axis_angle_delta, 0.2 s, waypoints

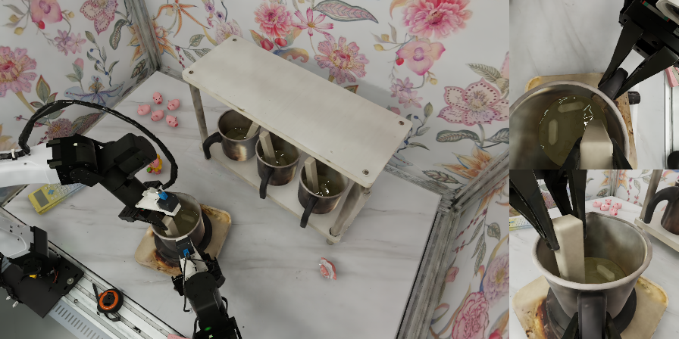R 202 -30 130, 53 79 -30, 83 -56 0, 18. L 217 37 174, 3 -60 -80, -99 -11 5, 23. Camera 51 -301 880, 47 28 -84, 51 -86 0

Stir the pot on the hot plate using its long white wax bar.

right gripper: 0.0
left position: 3.8 -2.1 -0.4; rotation: -0.22 0.19 0.96 1.5; gripper: 0.0
